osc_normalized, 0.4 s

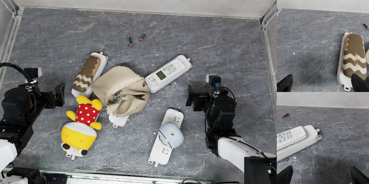R 374 -266 71, 89 13 -44, 13 -99 -2, 96. L 330 291 116, 84 -4 -54, -2 -100 5, 96. Camera 60 -44 841, 34 2 -94, 6 -100 0

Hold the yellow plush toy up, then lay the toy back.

[0.000, 0.000, 0.000, 0.000, 0.000, 0.000, -1.00, -0.231, -0.330, 0.182, 0.038, 0.451, -0.213, -1.00]
